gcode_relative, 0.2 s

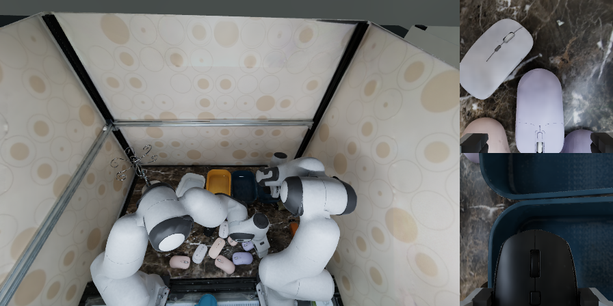R 496 -356 112, -14 1 -99, 99 -4 -14, 58. L 205 -206 77, 1 1 -100, -93 -38 -2, 78. Camera -91 -49 1128, 66 -4 -75, -3 -100 3

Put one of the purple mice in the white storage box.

T1 G91 G1 X-0.3 Y0.2 Z-0.1 A0.0 B0.0 C0.0 S18.2
T2 G91 G1 X-1.1 Y3.4 Z-20.3 A-0.1 B0.2 C0.1 S78.0
